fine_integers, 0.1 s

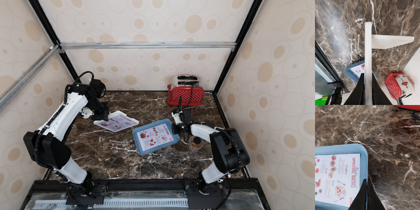R 336 -171 64, 46 34 -82, 34 -92 -19, 2. L 303 220 228, 12 -13 -98, 99 1 12, 14. Camera -147 -51 861, 65 -1 -76, -1 -100 1
33607,-17141,6383,-27253,-4133,-7578,237,30256,22018,22777,20957,20889,-128,1383

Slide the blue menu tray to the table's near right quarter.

33671,-17181,6229,-27278,-4161,-7609,0,30255,22019,22777,20952,20889,-139,0
